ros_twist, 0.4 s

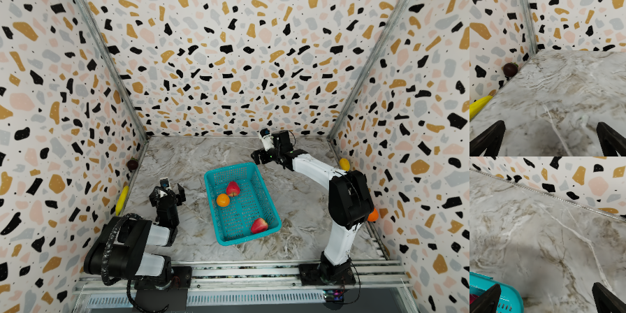R 491 -92 155, 67 39 -63, 46 -89 -6, 94. L 326 336 106, 92 33 -22, 31 -94 -11, 94. Camera -125 59 857, 64 -3 -76, -2 -100 2

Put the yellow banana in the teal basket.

right_twist: {linear: {x: -0.017, y: -0.040, z: -0.005}, angular: {x: 0.01, y: 0.05, z: -0.19}}
right_gripper: {position: 0.094}
left_twist: {linear: {x: 0.006, y: 0.021, z: -0.003}, angular: {x: 0.06, y: 0.14, z: 0.01}}
left_gripper: {position: 0.088}
